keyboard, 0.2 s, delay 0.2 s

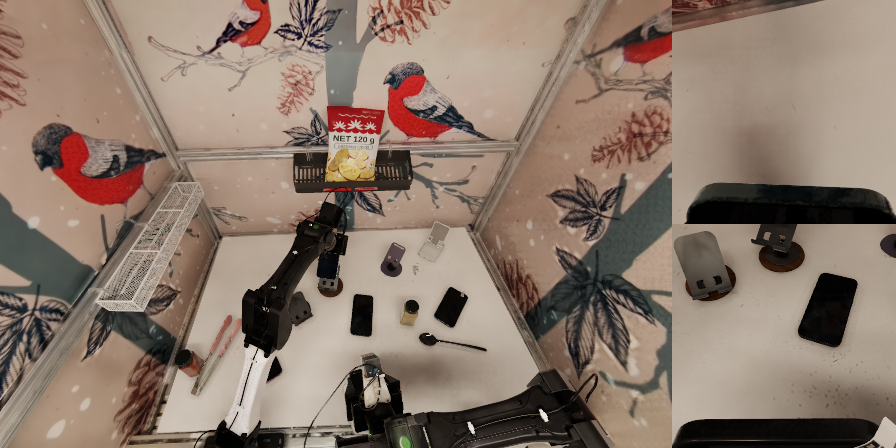R 58 690 166, -20 57 80, 97 3 22, 72. L -27 721 592, 11 84 54, 98 0 -19, 71. Camera 893, -1 72 69, 100 1 0

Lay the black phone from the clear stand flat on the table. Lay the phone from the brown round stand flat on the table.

R> d3 r6 k2 q1 l1 x14 L> a19 f2 s10 k2 j1 x14
